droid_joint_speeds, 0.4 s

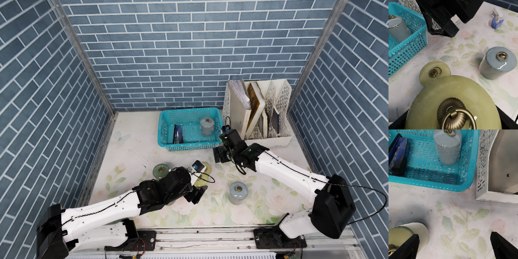R joints 38 83 63 -32 17 18, 331 -107 162, 63 13 -77, 23 -97 2, 89. L joints -62 61 42 -18 -11 -7, 185 25 173, 53 -59 -61, -75 -66 -2, 81. Camera -125 29 883, 63 1 -78, -1 -100 -2

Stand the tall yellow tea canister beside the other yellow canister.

[-0.04, 0.40, 0.31, 0.17, 0.14, 0.08, 0.00, -0.32, 0.07, -0.21, 0.21, -0.32, -0.22, 0.26]
